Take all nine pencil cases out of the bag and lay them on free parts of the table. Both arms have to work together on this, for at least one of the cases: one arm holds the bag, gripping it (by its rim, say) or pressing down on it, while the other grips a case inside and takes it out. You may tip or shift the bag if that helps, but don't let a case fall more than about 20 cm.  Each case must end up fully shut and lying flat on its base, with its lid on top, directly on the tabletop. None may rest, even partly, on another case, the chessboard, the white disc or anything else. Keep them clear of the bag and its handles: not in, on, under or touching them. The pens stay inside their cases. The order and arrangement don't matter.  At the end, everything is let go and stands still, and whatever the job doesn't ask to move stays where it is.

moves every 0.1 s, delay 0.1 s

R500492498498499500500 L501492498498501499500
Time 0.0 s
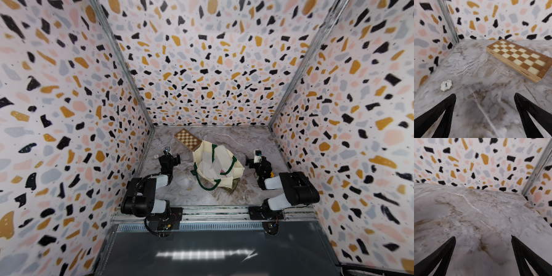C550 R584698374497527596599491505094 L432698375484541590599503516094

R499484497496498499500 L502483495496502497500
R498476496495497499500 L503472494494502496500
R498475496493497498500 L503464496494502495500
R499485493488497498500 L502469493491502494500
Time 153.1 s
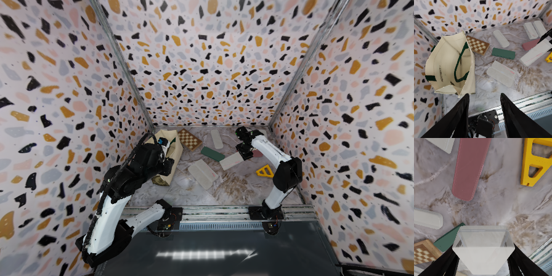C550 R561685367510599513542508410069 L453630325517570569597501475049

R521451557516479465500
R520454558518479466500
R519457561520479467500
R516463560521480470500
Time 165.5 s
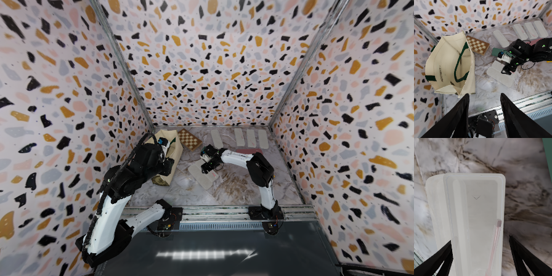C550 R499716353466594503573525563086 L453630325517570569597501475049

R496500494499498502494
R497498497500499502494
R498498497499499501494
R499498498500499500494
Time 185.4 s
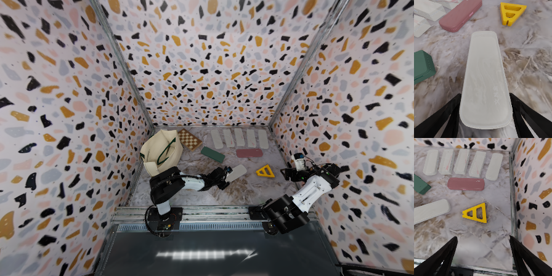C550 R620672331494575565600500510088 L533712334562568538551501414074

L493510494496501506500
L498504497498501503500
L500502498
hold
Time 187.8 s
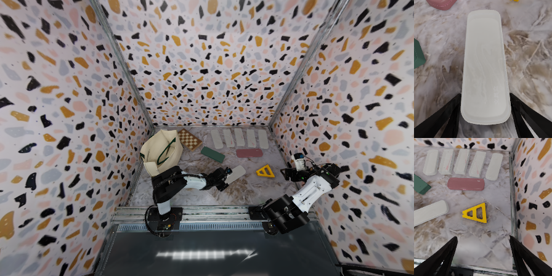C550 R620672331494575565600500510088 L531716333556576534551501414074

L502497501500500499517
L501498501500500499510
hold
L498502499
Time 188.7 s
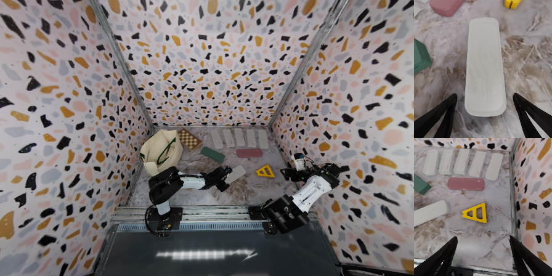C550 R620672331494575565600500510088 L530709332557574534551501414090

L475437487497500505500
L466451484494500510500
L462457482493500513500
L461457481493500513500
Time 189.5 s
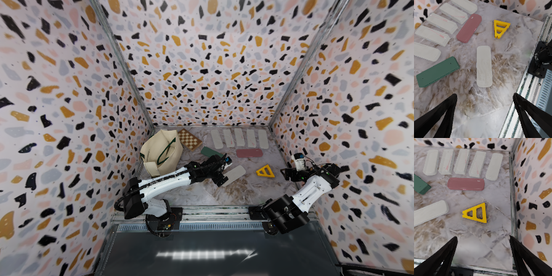C550 R620672331494575565600500510088 L522673327556576533550500414090

L490507497497499505500
L492505498498499504500
L494503499498499502500
L496501501
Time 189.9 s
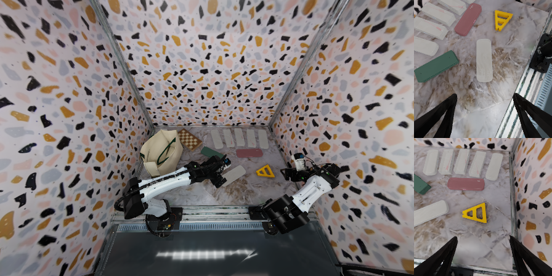C550 R620672331494575565600500510088 L519675326553579531550501414090

L498499502
hold
hold
L501498500
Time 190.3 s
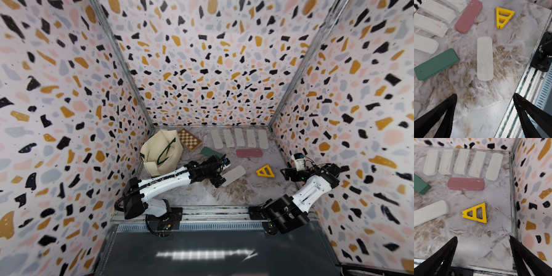C550 R620672331494575565600500510088 L518676326552580531551500414090

L501498500
L501498500
L501498500
L501498500
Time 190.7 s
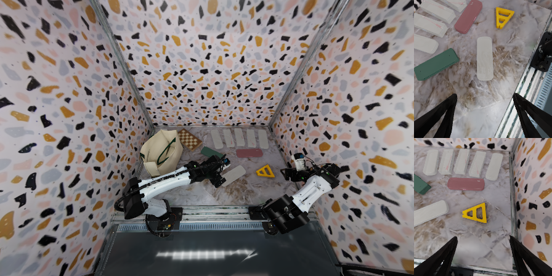C550 R620672331494575565600500510088 L519676326552580531551500414090

L501498500
L501498500
L501498500
hold
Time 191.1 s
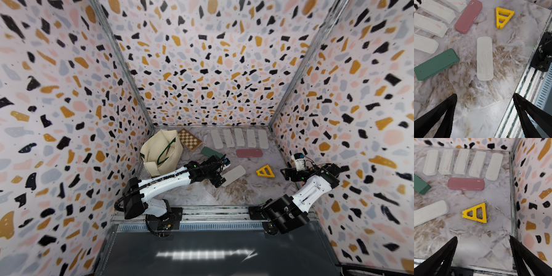C550 R620672331494575565600500510088 L518676326552580531551500414090

hold
hold
hold
hold
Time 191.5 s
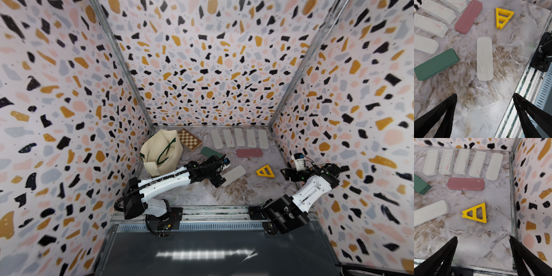C550 R620672331494575565600500510088 L518676326552580531551500414090

done
